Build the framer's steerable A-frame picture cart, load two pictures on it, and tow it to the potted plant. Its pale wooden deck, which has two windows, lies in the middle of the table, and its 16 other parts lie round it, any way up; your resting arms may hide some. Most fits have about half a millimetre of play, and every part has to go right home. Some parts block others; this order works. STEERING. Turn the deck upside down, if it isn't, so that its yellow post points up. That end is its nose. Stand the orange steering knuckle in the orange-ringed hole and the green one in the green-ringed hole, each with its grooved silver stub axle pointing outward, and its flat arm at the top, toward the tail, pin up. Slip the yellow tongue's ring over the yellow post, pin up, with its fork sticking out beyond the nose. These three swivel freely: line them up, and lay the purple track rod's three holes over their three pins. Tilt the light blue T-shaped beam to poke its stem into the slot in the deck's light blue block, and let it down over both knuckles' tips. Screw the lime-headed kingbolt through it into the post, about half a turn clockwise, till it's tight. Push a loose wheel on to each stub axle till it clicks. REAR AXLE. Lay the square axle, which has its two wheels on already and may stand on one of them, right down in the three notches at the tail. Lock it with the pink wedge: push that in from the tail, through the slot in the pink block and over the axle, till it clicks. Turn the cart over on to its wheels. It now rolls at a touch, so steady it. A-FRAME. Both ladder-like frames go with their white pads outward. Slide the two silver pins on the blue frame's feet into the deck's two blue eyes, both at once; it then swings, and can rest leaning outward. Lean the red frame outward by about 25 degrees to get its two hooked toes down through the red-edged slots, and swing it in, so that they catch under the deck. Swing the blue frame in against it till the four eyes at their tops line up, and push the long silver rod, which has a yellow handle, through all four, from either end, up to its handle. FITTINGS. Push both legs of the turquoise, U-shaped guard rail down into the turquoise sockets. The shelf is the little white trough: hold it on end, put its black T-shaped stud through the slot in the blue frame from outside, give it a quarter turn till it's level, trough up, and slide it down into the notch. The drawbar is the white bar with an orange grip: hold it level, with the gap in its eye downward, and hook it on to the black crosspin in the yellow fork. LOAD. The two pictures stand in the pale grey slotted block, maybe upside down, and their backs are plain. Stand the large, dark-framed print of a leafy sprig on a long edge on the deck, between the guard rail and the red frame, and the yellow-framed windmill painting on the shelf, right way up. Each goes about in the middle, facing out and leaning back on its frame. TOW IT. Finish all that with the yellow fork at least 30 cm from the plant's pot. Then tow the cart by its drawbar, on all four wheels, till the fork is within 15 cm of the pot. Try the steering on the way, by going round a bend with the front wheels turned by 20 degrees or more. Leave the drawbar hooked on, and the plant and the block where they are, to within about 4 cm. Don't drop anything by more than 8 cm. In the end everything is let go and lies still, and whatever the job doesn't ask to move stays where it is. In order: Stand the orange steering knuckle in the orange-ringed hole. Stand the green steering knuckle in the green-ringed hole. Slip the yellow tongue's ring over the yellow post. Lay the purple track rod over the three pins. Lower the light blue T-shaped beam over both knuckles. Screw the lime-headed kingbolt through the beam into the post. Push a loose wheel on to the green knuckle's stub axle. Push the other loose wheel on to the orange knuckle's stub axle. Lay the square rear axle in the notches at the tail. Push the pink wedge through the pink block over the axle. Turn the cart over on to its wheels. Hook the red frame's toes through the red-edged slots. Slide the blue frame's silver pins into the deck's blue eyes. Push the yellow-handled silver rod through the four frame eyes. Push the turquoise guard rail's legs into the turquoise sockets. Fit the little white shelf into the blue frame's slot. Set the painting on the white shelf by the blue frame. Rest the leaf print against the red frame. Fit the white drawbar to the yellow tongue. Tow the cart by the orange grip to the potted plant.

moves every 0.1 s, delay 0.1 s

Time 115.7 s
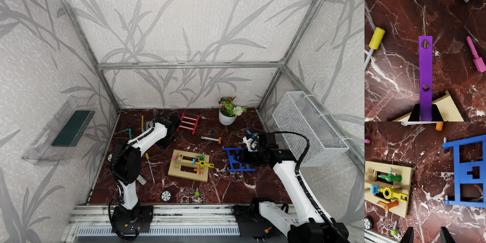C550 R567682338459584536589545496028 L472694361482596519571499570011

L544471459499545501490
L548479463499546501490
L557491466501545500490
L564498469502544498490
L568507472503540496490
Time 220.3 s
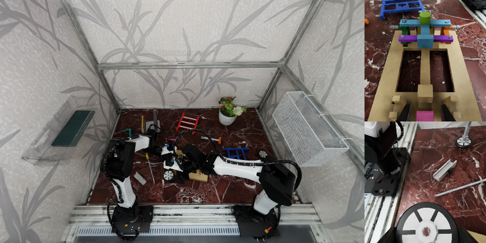C550 R481686322422561487499519598063 L485705350585550483482498402031

R564475533461520472490 L475478506500501501500
R565483531458521475490 L484484500
R564494527455521476490 L492492495499503502500
R563505522453522478490 L496500491498503502500
R559507520453523481490 L497501493498502502500
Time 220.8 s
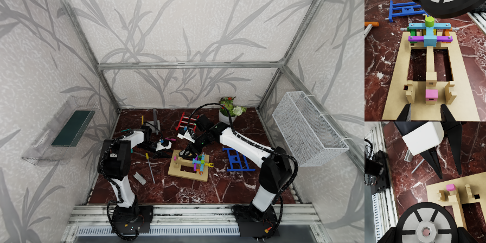C550 R503678347435574483538552577063 L480699352586549484482500402031

R555512518453524485490 L508485499497504506500
R551514518454525488490 L518468503496505510500
R545523518454525490490 L535454505495507516500
R539529519455526492490 L546452499492507521500
R528531514461522495490 L553464489491505526505
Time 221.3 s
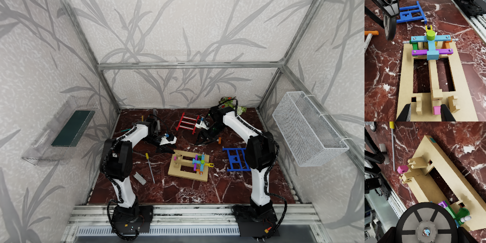C550 R522688363439573470565568532063 L488688356580556479475500403031

R519530509466519497490 L555480483489502529505
R507512500477512500490 L554507478490498532508
R500496494485507502490 L553522478492496533506
R496485490491503503490 L549535479498493532508
R496483490493502503490 L548539483503492530505
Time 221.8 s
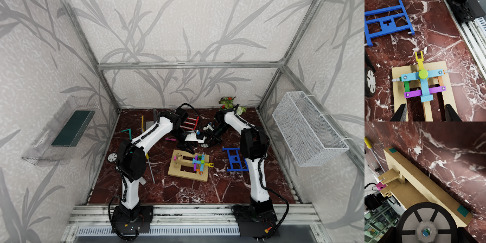C550 R530702370435566462572569498063 L517680345555577468466486407043

R497484490494502502490 L543545487508490527505
R497485490494501502490 L542547494513489523500
R498495494493503501490 L533549504519486521500
R499505500492504501490 L529549514525485518500
R499514498493504500490 L518534521521487512500
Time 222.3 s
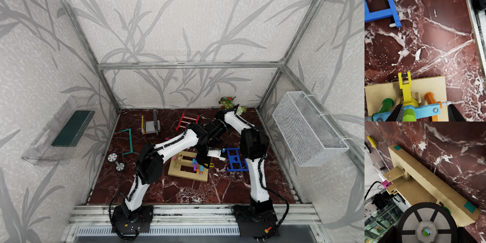C550 R529700369433564461571570494063 L532694335532592478474486404047

R499522495493503500490 L509522521515490507500
R498524487495502499490 L502514519509492504500
R498524483496501499490 L499511517506494502500
R498516487 L499510513504496502500
R497504496 L499510511504497502500
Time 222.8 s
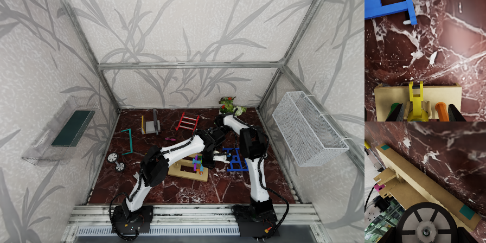C550 R529708364433560457571568484063 L536699338527596493482498402047

R497496501505500501490 L499509508503498501500
R498495501504500501490 L500507505
R498495499503500501490 L500504502
R499494498
R499495498
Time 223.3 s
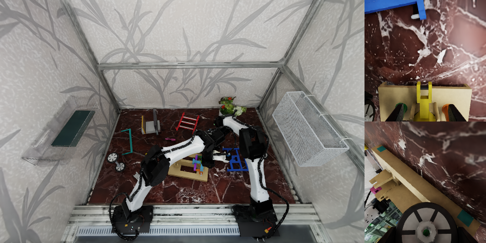C550 R528708365432561459571569485063 L535701340525597496484500401047

R499497499
hold
hold
hold
hold
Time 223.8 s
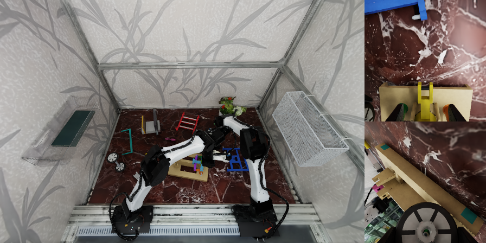C550 R528707365432561460571570487063 L536701340526597496484500401047

hold
L501506499
L503511499
L504515499
L505515500
L506513499
L506511499
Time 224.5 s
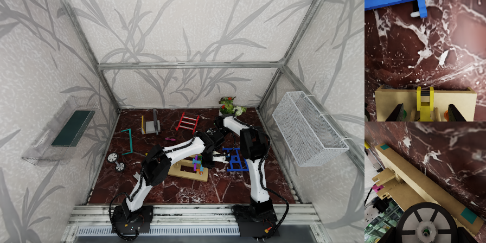C550 R528707365432561460571570487063 L536706340525597496484500401047

L506510498
L505510498
L505510498499500500493
L505510498499500500493
L504507497499501500489
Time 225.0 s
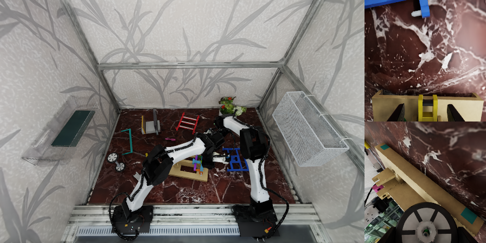C550 R528707365432561460571570487063 L536709341525597496485500401041

L504504497499501500493
L504502497
L504501497
L504501497
L504499497
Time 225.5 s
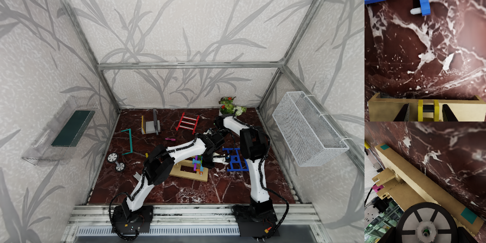C550 R528707365432561460571570487063 L536710341525597496485499401035

L503499498
L503498498
L503498498
L503497498
L502498498
L501499498
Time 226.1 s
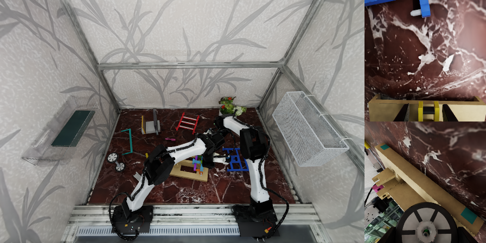C550 R528707365432561460571570487063 L537710341525597495484499401035

hold
hold
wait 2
L500500500500500500493
L500500500500500500493
L500500500500500500486
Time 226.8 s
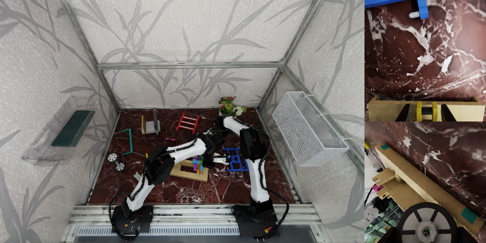C550 R528707365432561460571570487063 L537710340525597495484499401030

L500500500500500500486
L500500500500500500486
L500500500501500500489
L500500501501500500493
L500500500500500500493
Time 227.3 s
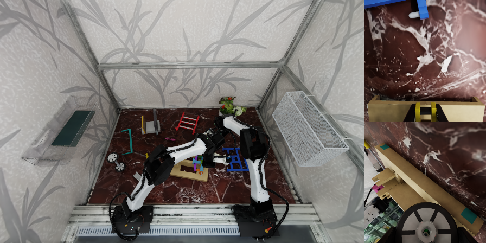C550 R528707365432561460571570487063 L537710340525597495484499401018

L500500501500500500493
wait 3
R500500498
R500500496
R500500495
R499498496
R498496499
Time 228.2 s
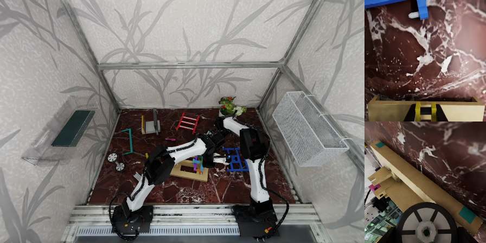C550 R528709363432560458571569485063 L537710340525597495484499401018

R498494500
R498494500
R499494500
R499494500
R499494500
R499494500
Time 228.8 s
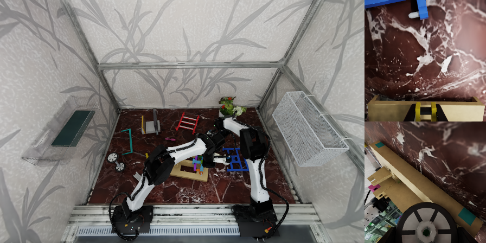C550 R528709363432560459570569485063 L537710340525597495484499401018

R499494500
R499495501
R501497501
R501499501
hold
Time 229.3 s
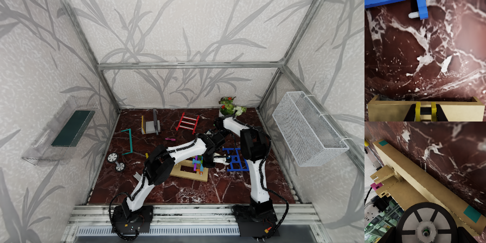C550 R528707363432561459570570486063 L537710340525597495484499401018

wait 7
R501500499
R501500498
R500499497
R500499497
R499500497
R499500496
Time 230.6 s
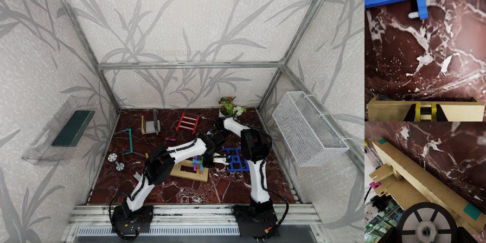C550 R528707362432561459571569486063 L537710340525597495484499401018

R498501496
R498500495
R498501494
R498501493
R497501492
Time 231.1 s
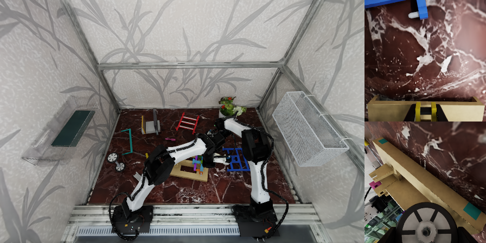C550 R528707361432562461570570487063 L537710340525597495484499401018

R497501490497499500490
R498501491497499500490
R498501492496499500490
R499501494497499500490
R499501495497500500490
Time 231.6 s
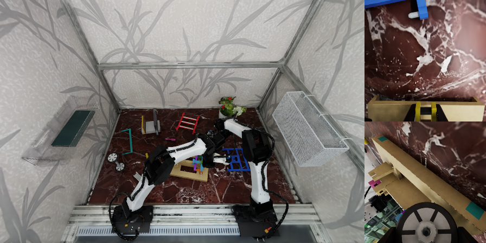C550 R528707360432562461570570488063 L537710340525597495484499401018

R499501495497500500490
R499501495
R499501496
R499501497
R499501497
R499501497
R499501497
R499500497
R500501497
R500501498
R500501498
hold
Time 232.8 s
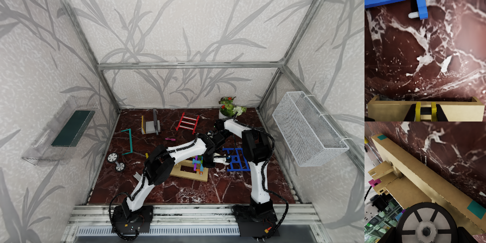C550 R527707359431561460570570486063 L537710340525597495484499401019

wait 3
R501501500
R501501501 L500500500
R502501503501501500514 L500500499500500500516
R501501504501501500514 L500500500500500500516
R501502504502501500511 L499500499500500500511
R501501507503501501500 L497500498
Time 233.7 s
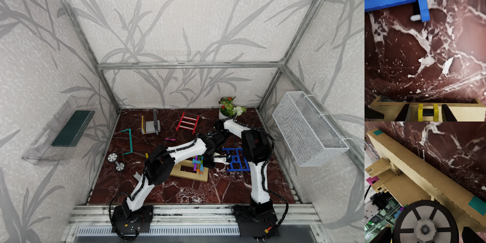C550 R527707357432560458571569484075 L538709341526596496484500401033

R501501508504501501500 L497501498
R500501509504501501500 L496501498
R500501509504501501500 L496501498
R501501508503501501500 L496501497
R507494510 L494491499
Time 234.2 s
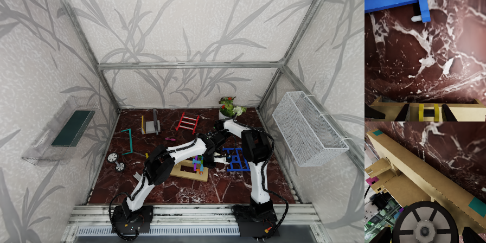C550 R527707358432560459570570486076 L538709341526596496484500401033

R513488511 L491482500
R519481513 L490472500
R523479511 L492461502
R525482505503497501500 L488448504501497497500
R525485500506495502500 L482438504500494496500
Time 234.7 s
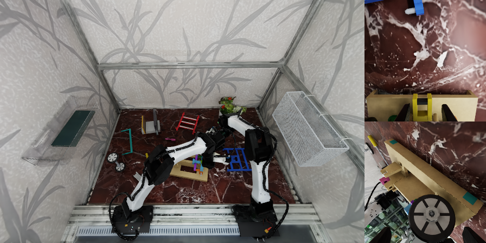C550 R533700365430561464569572488076 L536705340523597494484497401033

R528491496515493505500 L462433501498482493500
R530490497525491508500 L446433499496471490500
R532488498535489512500 L431442495493461488500
R531486504543487514500 L430450497492456486500
R526487507546486515492 L433462498492454485500
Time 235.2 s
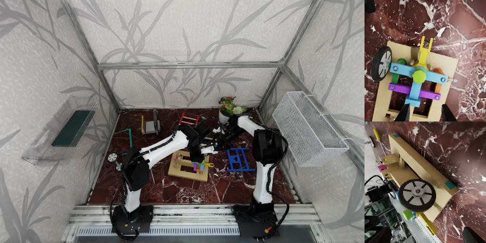C550 R545698363426563474562578511076 L512684340532595499519493402033

R521489507547486516492 L437469500492454484500
R514491505547486517491 L437475500492454484500
R509490504548486518495 L437478501493453483500
R503491504549486518494 L436484500493454483500
R498492503550486519500 L436489500493454484500
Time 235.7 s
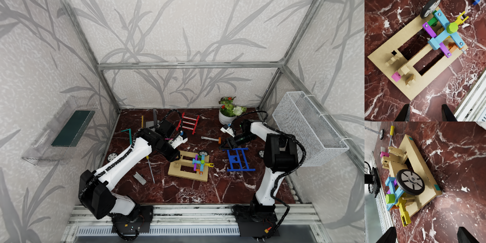C550 R553698362419558492546572552064 L485677339542590512566479428033

R490497500551486519494 L435496500493455484500
R484501498552487519495 L435501500493456485500
R478504497549488518500 L435511499493457485500
R475504498547489517500 L436518498494458485500
R472503500544490516500 L461514497496473489500
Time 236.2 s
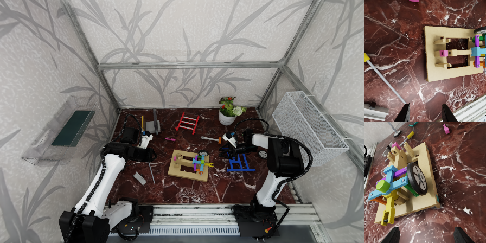C550 R550703357410542505525544586057 L455679338541585532591462484033

R470503499541491515500 L485504500500488493500
R472501501535493513500 L504495503504499495500
R474499504530494512500 L504494503504500497500
R475495509522496509500 L503495503504500498500
R475496509514497507500 L503496502503500498500
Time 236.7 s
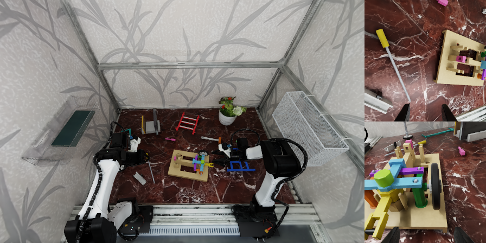C550 R539710353404527510513509599057 L447682337541584536590456502033

R482494508509498505500 L502497502503500499500
R490493507506499504500 L501498501
R496495504503500503500
R498498501
R498501498
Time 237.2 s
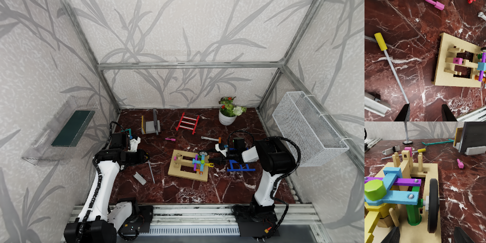C550 R535708355403523511512502599057 L448681338542583538589455501033

R498502497
R498502497
R498500497
R498499498
hold
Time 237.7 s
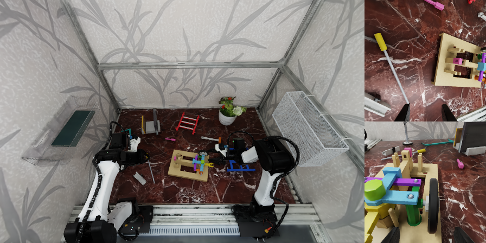C550 R535709355403522511512502599057 L448681338542583538589455501033

hold
hold
hold
R497501500
R493502501
R490503502
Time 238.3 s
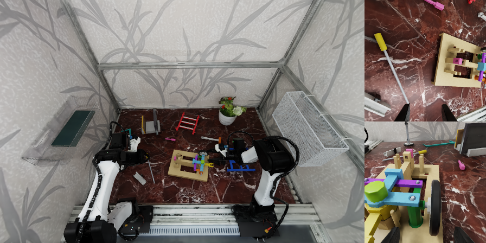C550 R533709354403522509510503599057 L448681338542583538589455501033

R489503504
R493501506502502499500
R497500507502503498500
R497501508502504498500
R495502507502504498500
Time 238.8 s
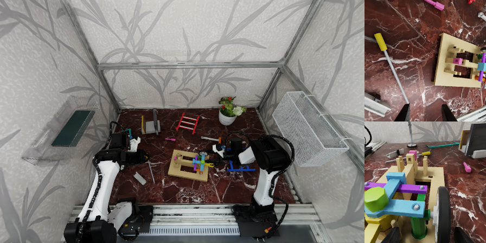C550 R530709354402521508508503600057 L448681338542583538589455501033

R495503506502503498500
R495503507501503498500
R494503507501503498500
R494503507501503498500
R493503507501503498500
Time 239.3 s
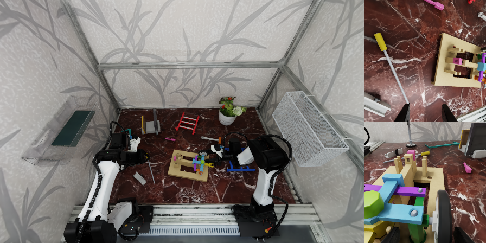C550 R528710354403521508509503600057 L448681338542583538589455501033

R493502507501503499500
R494502506501503499500
R496501506501503499500
R498500506502503499500
R499500506502503498500
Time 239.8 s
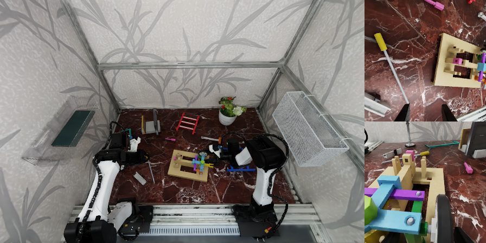C550 R526710355403521508509503600057 L448681338542583538589455501033

R500501505501502498500
R500502505501502498500
R501501505
R500500505
R500499504
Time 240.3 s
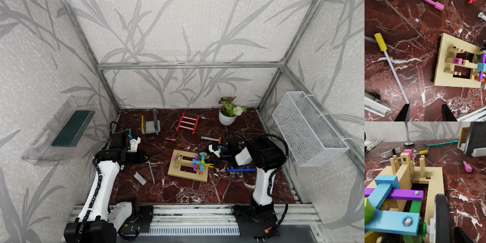C550 R526711355403522510511504599057 L448681338542583538589455501033

R500498504
R500497503
R500497502
R500498501
R500498501
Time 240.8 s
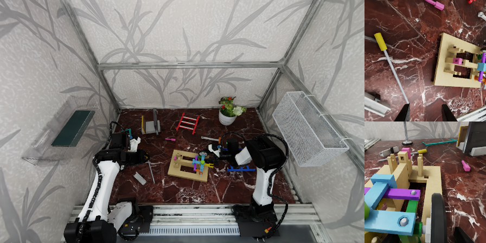C550 R526711356403523510511503599057 L448681338542583538589455501033

R500498501
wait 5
R500498499500503501500
R501497498500506501500
R501498497500507500491
R500499497500506500491
R499497500501505500493
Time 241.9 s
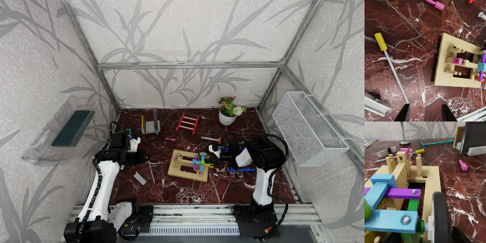C550 R526711355404523515516503599049 L448682338542583538589455501033

R500496501501503500500
R500497500
R500497500
R500498500
hold
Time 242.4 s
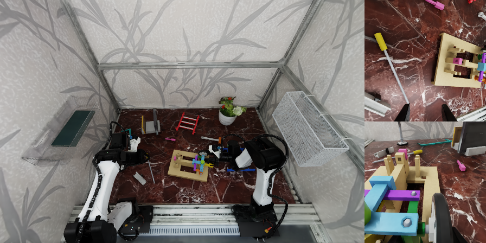C550 R526711355404523516517502598047 L448682338542583538589455501033

R500499500500501501460
R500499500500501501460
R500499501500500500465
R500500500500500500465
R500500500500499500465
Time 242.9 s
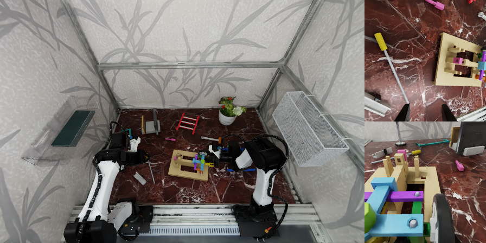C550 R526710355404523518519502598037 L448682338542583538589455501033

hold
hold
hold
hold
hold
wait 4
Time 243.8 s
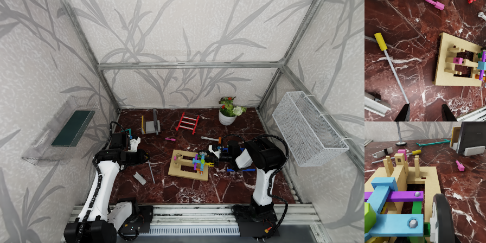C550 R526710355404523517518502598037 L448682338542583538589455501033

hold
hold
R501500500
R501501500500500500514
R500501499500500500506
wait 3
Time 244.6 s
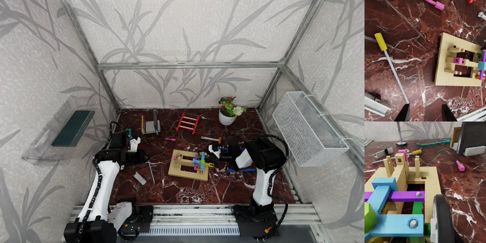C550 R526710355404523517518502598042 L448682338542583538589455501033

hold
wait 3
R506500499
R511499498
R515498496
R519497495
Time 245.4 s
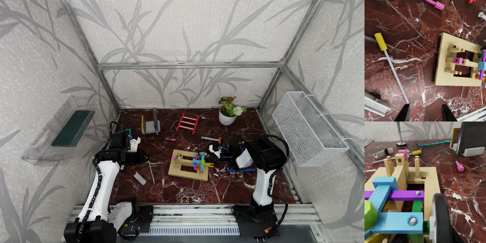C550 R527710356404522517518502598042 L448682338542583538589455501033

R522497493
R525497491
R529498488497499499500
R531498485496498499500
R533492484495498498500
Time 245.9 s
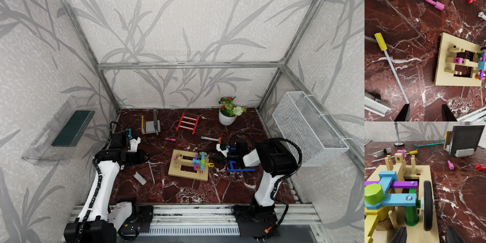C550 R539706356405523521521499598042 L448682338542583538589455501033

R534486483494499498500
R537480487488507491500
R539479486481515484500
R542486486474523479500
R545494488471530476500
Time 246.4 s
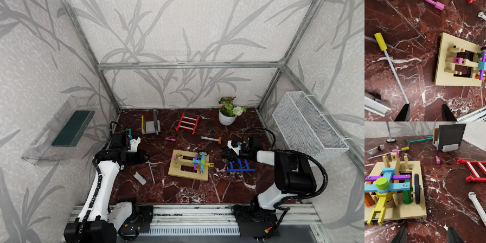C550 R554695356412535533534499594042 L448682338542583538589455501033

R546505490470534479505
R545511491471537481505
R545513495475539484509
R546513496478540486507
R546515497482540488513
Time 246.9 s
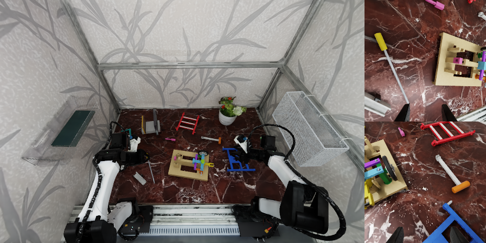C550 R570692355442562553570505571052 L448682338542583538589455501033

R544517496485540490510
R544518496488541491513
R545516498491542492508
R548514502496544492510
R549513503499545493506
